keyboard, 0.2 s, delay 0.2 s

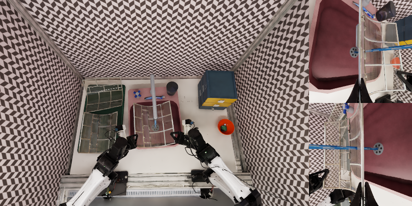R 102 956 154, -70 57 42, 62 78 -3, 2. L -112 939 140, 47 63 62, 73 -67 13, 0. Camera 1150, 0 94 35, 100 0 0

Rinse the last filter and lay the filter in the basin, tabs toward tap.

R> a2 w18 x2 L> a2 w19 x1
